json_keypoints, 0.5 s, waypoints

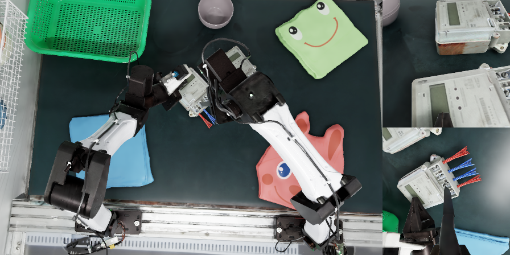R 344 3 206, 16 19 -97, -95 -25 -20, 18. L 429 97 63, 48 -67 -56, -82 -58 -2, 0. Camera 175 59 940, 13 1 -99, 4 -100 0
{"right": {"points": [324.9, -19.0, 322.1, 361.5, 8.0, 209.5, 325.7, -1.4, 201.9]}, "left": {"points": [370.7, 176.8, 131.2, 420.7, 90.8, 63.3, 437.0, 102.3, 63.7]}}

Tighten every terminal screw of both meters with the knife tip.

{"right": {"points": [317.6, -29.5, 350.1, 347.4, 1.2, 237.5, 332.4, -10.9, 232.0]}, "left": {"points": [367.9, 177.5, 125.8, 415.8, 92.9, 54.8, 432.1, 104.5, 54.8]}}
